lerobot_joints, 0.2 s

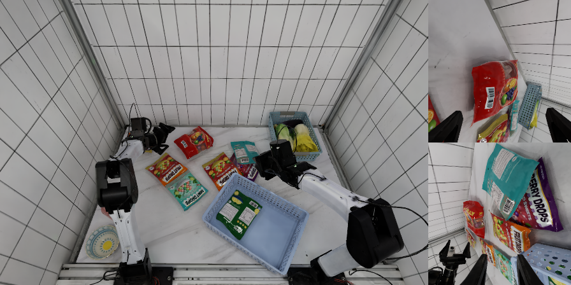R joints 23 89 61 -15 -6 85, 395 -119 149, 63 38 -68, -59 -33 -74, 35. L joints 6 121 91 -14 35 -57, 557 273 122, 65 -51 -57, 40 -40 82, 90. Camera -126 55 890, 65 0 -76, 0 -100 0
{"right_j1.pos": 22.7, "right_j2.pos": 88.7, "right_j3.pos": 61.1, "right_j4.pos": -15.3, "right_j5.pos": -6.1, "right_j6.pos": 85.3, "right_grip.pos": 38, "left_j1.pos": 6.4, "left_j2.pos": 121.2, "left_j3.pos": 91.5, "left_j4.pos": -14.1, "left_j5.pos": 34.8, "left_j6.pos": -56.7, "left_grip.pos": 97}

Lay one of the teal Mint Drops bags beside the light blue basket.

{"right_j1.pos": 22.0, "right_j2.pos": 95.0, "right_j3.pos": 62.7, "right_j4.pos": -11.2, "right_j5.pos": -2.6, "right_j6.pos": 88.2, "right_grip.pos": 39, "left_j1.pos": 4.1, "left_j2.pos": 126.5, "left_j3.pos": 96.8, "left_j4.pos": -21.6, "left_j5.pos": 36.6, "left_j6.pos": -53.4, "left_grip.pos": 97}
